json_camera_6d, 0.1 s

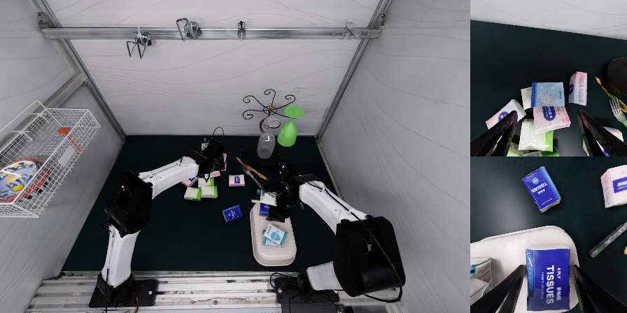R 137 214 748, -39 53 75, 16 -76 63, 69. L -124 29 874, -12 -4 99, 99 -13 11, 88. Camera 793, 0 -64 -77
{"right": {"position": [0.137, 0.214, 0.748], "rotation": [-0.907, -0.366, -0.208, 0.164, -0.762, 0.626], "gripper": 0.069}, "left": {"position": [-0.124, 0.029, 0.874], "rotation": [-0.120, -0.991, -0.054, 0.986, -0.126, 0.114], "gripper": 0.088}}

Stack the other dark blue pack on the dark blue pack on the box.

{"right": {"position": [0.138, 0.215, 0.742], "rotation": [-0.902, -0.382, -0.201, 0.173, -0.746, 0.644], "gripper": 0.070}, "left": {"position": [-0.124, 0.029, 0.874], "rotation": [-0.121, -0.991, -0.054, 0.985, -0.126, 0.115], "gripper": 0.089}}
